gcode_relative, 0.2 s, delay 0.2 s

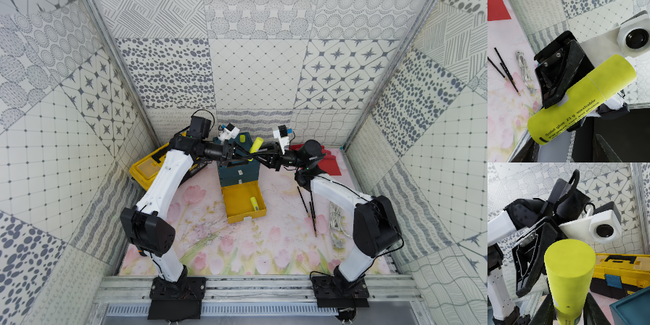R 356 19 382, 4 99 16, 95 1 -31, 24. L 331 49 381, -5 -97 -26, -33 -23 92, 46. Camera -110 63 901, 63 -1 -77, -1 -100 0

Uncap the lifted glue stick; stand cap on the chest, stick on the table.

T1 G91 G1 X0.0 Y0.0 Z0.0 A-0.8 B-22.8 C-3.4 S0.4
T2 G91 G1 X-0.3 Y0.1 Z0.0 A0.2 B4.0 C1.1 S46.3
